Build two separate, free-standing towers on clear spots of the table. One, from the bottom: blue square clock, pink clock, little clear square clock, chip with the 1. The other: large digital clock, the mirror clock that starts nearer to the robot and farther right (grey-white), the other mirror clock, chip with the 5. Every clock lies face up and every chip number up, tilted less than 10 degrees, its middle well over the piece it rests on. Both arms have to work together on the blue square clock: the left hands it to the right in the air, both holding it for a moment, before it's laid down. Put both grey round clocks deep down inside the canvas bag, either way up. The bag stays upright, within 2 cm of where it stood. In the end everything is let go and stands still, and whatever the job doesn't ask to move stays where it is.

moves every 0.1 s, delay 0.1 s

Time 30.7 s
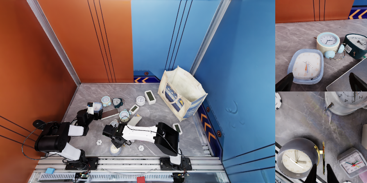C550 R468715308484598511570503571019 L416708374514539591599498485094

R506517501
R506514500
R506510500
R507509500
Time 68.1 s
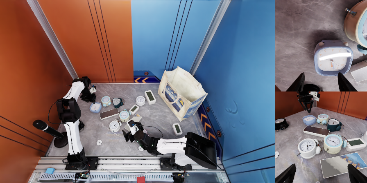C550 R481696329438534570575502566093 L400710389499600502598501479056

L508488505502497500519
L509488505502497500505
L507488505502497500500
L504488505502497500500
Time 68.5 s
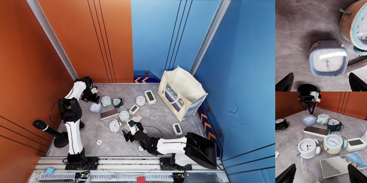C550 R481696329438534570575502566093 L403710389499600500598501480093

L501489504502497500500
L500490504502497499500
L499490504502497499500
L499490504502498500500
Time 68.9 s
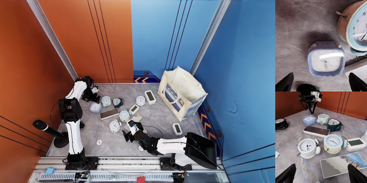C550 R481696329438534570575502566093 L404710389499600500598501480093

L500492503
L501495501
L500497500
L500498500
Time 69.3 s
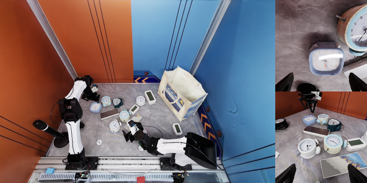C550 R481696329438534570575502566093 L404708390499600501598501482093

hold
hold
hold
L505509499
L510518497500501500500
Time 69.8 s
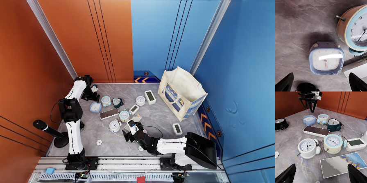C550 R481696329438534570575502566093 L404708390499600501598501482093

L509524497
L508522500
L504518506505501500500
L501517507505500500500
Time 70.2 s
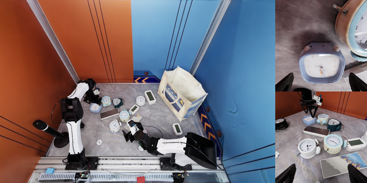C550 R481696329438534570575502566093 L407716388499600498598500481093

L500511506504500500500
L500508506504500500500
L500510504503500500500
L500512501
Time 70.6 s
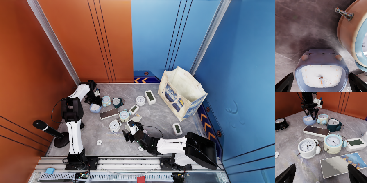C550 R481696329438534570575502566093 L407720389499600500598501481093

L500512501
L500509502
L500510501
L500513500
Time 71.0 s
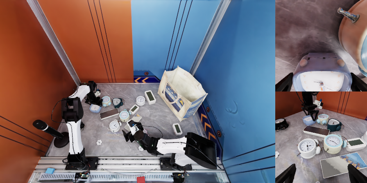C550 R481696329438534570575502566093 L407722389499600501598501481093

L500515498
L500512499
L500510499
L500508499
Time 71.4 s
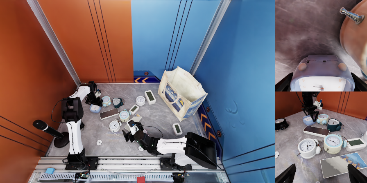C550 R481696329438534570575502566093 L407724390499600502598501481093

L500508498
L500508498
L500507497
L500505498
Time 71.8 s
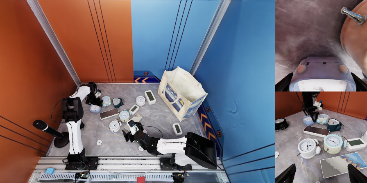C550 R481696329438534570575502566093 L407725390499600502598501481093

L500502499
hold
hold
hold
L500500500500500500460
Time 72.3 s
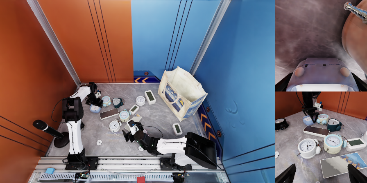C550 R481696329438534570575502566093 L407726389499600501598501481093

L500500500500500500460
L500500500500500500460
L500500500500500500460
L500500500500500500460
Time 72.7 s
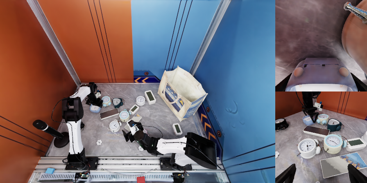C550 R481696329438534570575502566093 L407726389499600501598501481089

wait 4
L497485499
L493471498
L493448497500496500490
L493428498502492500490
L505426490502486500490
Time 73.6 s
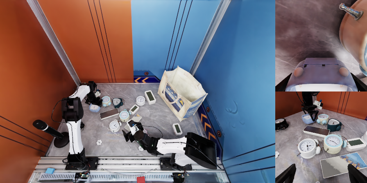C550 R481696329438534570575502566093 L406720389499600500598501482089

L518433476501481499490
L531452466499480499490
L539465466500481499490
L542479467501482499490
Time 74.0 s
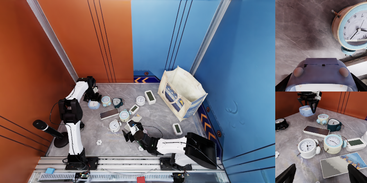C550 R481696329438534570575502566093 L411706386499600500600501498089

L528485477501485499490
L525486482504485499490
L527484485506484499490
L533484480506483499490
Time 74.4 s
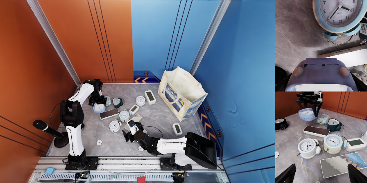C550 R481696329438534570575502566093 L422707376499600496599502510089

L528481487507486499490
L530482487507486499490
L530485486506484499490
L533487480505482499490
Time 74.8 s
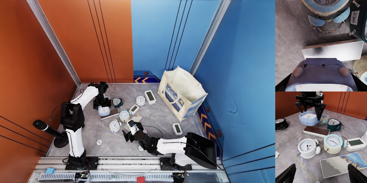C550 R481696329438534570575502566093 L432707370498600496597503522089

L526485485505486499490
L528485485505486499490
L529485484506484498490
L532486480505482498490
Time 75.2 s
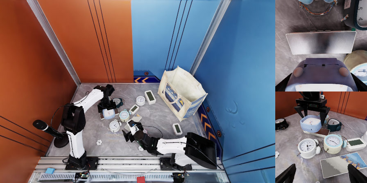C550 R481696329438534570575502566093 L442707364498600496594503534089

L525485484505486498490
L528485485505485498490
L528486483505484498490
L528487482504484498490
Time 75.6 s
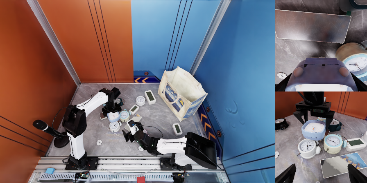C550 R481696329438534570575502566093 L452708358498600497589504545089

L526487483504486498490
L522486487504487498490
L516486489504488498490
L512486491504490498490
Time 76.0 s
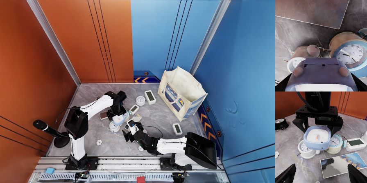C550 R481696329438534570575502566093 L461708353497600497584504555089

L510486493503491498490
L508486494503493498490
L508485494503494498490
L508486495503495498490
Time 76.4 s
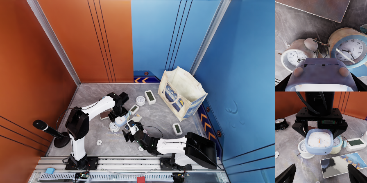C550 R481696329438534570575502566093 L464709350497600497579504561089

L507486495503496498490
L507486496503496498490
L505486497503497498490
L503486499503498498490
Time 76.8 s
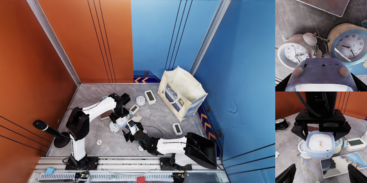C550 R481696329438534570575502566093 L466709349497600497577504564089

L501486500503499498490
L501486501503499498490
L501486501503500498490
L501486501503500498490
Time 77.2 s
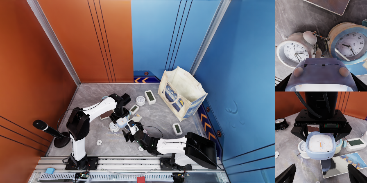C550 R481696329438534570575502566093 L466709348497600497576504565089

L501486501503500498490
L501487501503500498490
L500491501
L500496500
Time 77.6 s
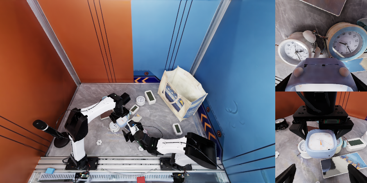C550 R481696329438534570575502566093 L467706349499600500576501565089

hold
hold
hold
hold
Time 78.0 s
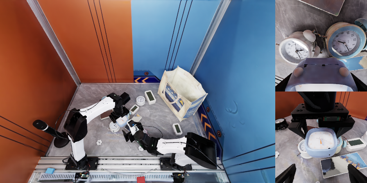C550 R481696329438534570575502566093 L467705348500600500576500565089

hold
R493504508501498500500
R486508516501497500500
R480510520501497500500
R477503522501497502500
R474493520503497505500
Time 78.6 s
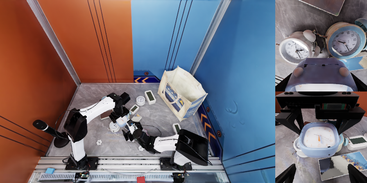C550 R479703333439538569575500566093 L467705348500600500576500565089

R476491519503497505500
R481494514503498504500
R485495512502499503500
R486495511502499503500
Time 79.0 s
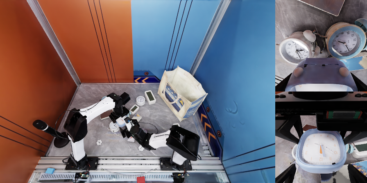C550 R474703338437536568574501568093 L467705348500600500576500565089

R487495512502499502500
R488496511
R490496509
R490497508
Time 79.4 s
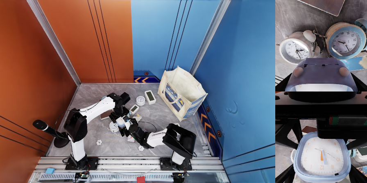C550 R472703340436536568573502568093 L467705349500600500576500565089

R490497509
R491497510
R492497508
R494496506
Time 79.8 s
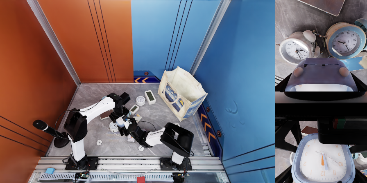C550 R470704341436536568573501568093 L467705349500600500576500565089

R494495505
R495495505
R495495505502500502460
R495495505502500502460
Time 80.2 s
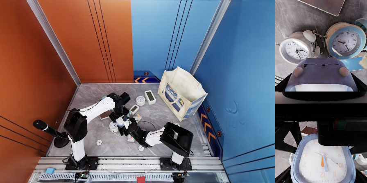C550 R470704342436536568573501568090 L467705348499600500576500565089

R495495503501500502460
R496495503501500502460
R496495502501500501460 L502500500
R497495502 L502501499
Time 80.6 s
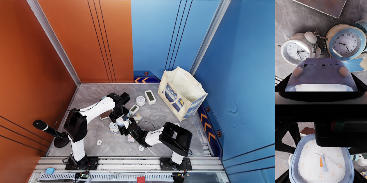C550 R469704342436535568573502568087 L466705349498600501576501565089

R497495501 L503500499
R498495501 L502501499
R498495501 L503501499
R498496501 L503501499
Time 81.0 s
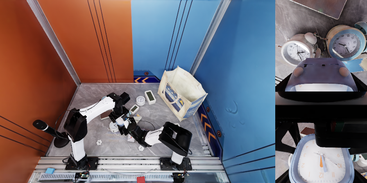C550 R469704343436535568573501568087 L466705349498600501576501565089

R498496500 L503501498
R498496500 L503501498
R499496501 L502500499
R499496501 L502500499
R499496501 L502501499
R498496500 L502500498
R499496500 L502500499
R499496501 L502500499
R499496501 L502500499
R499496501 L502500499
R499496500 L502500499499500499514
R499496500 L502501499499500499506
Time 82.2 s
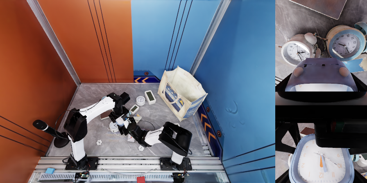C550 R469704343436535568573501568087 L466705349498600501576501565089

R499496500 L502500499499500499505
R501501499 L498500502
R504506497 L496499504502500502500
R503506497 L496499504502500502500
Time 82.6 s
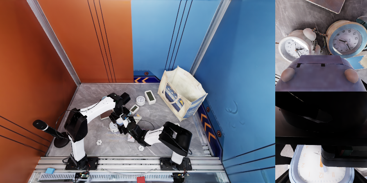C550 R468702344436533569573500568087 L467705348500600499576501565094

R503506497 L496499504502500502500
R503506497 L496499504502500502500
R503506498 L496485504
R503506498 L496471503
R503507497 L494458502
R503511496498499497490 L491453499
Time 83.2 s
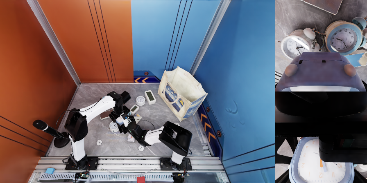C550 R468700345436530570574503567087 L468700349500600499576500565094

R502513494497498495490 L490466497
R512512488498498495490 L475477494502500505500
R523509485499498496490 L460485490503500508500
R529503485 L451485488504500510500
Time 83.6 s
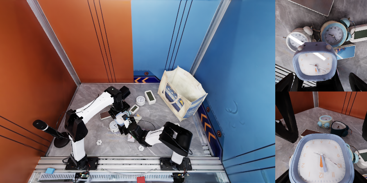C550 R470704342435534568573503569087 L468691349502600501576497565094

R533496496502499500490 L442480490507500510500
R536494507503498501490 L440481492508501510500
R542495513503497501490 L438484491508501511500
R528494513504498502490 L453490494506502510500
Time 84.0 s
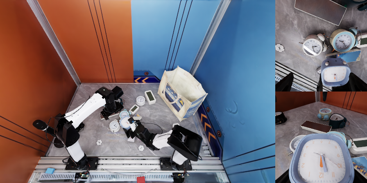C550 R482706338433537565570503571087 L456686347498600506575497566094

R524491510504495502490 L454491494506502511500
R525491510505493502490 L451491494506502511500
R536492512505493502490 L443490492507501512500
R526493509505495502490 L454489495507501510500
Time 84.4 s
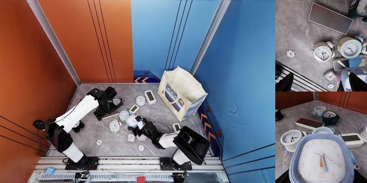C550 R491707341432538562568504573087 L446684346494599510575498566094

R522494506504492501490 L457489495507502510500
R524494506504490501490 L457491495506502510500
R533494509504492501490 L453493493505501511500
R536498508504491500490 L463493495505501509500
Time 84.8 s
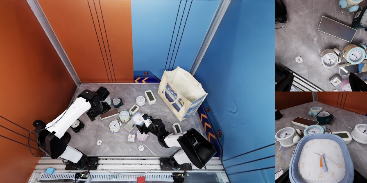C550 R504706345429535561566504575087 L434681345489598516575498566094

R534502503502489499490 L475494496504502508500
R531504502502489499490 L484498497502502507500
R530507501501488499490 L485500496501501506500
R530509501501487499490 L486500496501501506500
